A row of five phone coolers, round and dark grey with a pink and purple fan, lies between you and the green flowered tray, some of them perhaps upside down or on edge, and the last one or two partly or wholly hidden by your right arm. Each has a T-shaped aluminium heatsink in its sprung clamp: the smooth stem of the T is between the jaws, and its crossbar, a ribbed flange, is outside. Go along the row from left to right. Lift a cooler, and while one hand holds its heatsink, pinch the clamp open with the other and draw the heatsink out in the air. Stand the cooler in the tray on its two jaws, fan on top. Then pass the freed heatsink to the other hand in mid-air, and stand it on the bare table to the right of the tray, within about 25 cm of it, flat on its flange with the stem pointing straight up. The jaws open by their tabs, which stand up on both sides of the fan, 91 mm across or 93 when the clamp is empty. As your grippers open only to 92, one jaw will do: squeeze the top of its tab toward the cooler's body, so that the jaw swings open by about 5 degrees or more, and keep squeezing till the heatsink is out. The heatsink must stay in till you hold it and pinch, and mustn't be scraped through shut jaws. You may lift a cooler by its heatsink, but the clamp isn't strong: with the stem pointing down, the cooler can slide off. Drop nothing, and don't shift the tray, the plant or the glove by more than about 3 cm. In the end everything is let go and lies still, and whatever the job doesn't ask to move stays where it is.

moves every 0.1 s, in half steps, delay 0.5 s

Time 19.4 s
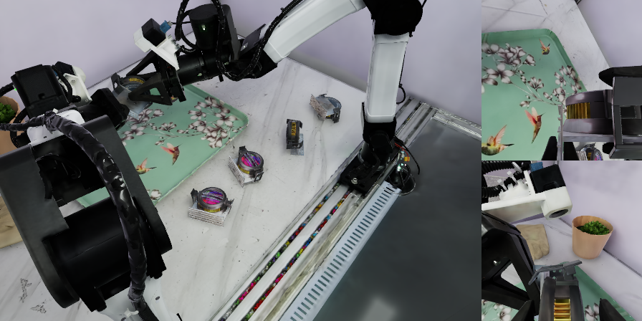C549 R449612392404518477475490596050 L446622387525548584576436514002

R575486517496500498500 L498488504
R585482516495498497500 L498488504
R565492508493496495500 L497488503
R554502495481492487500 L500488500504502505498
R548512482469488479500 L502488496507502508498
R550518475458486470540 L505484490512502514498
R548512469453486470540 L510484484516502518498
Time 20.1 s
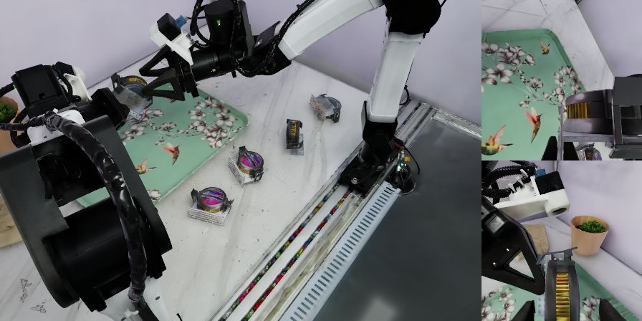C549 R457609394404517478476489596050 L446622387525547584575436514002

R542512466451484468524 L515490474521502524498
R541514465450484467500 L516496470522502529498
R539514466447484466500 L518496466527502535498
R539508466447486466500 L517488464532502541498
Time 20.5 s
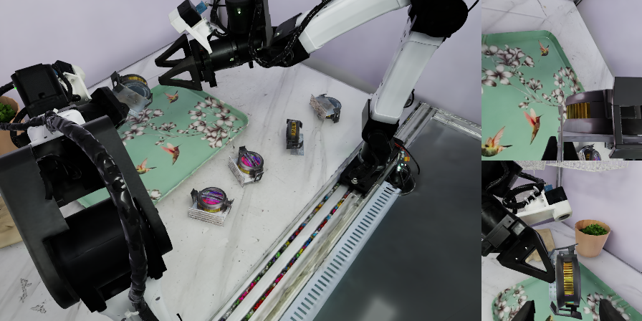C549 R464605394405515474473497596059 L446621387524546585576436513002

R539504466448484468500 L515484463536502545498
R539504466448484468500 L512478465539502548498
R538504467450486469500 L512476465539500548498
R536506469453486470500 L511476467541500547498
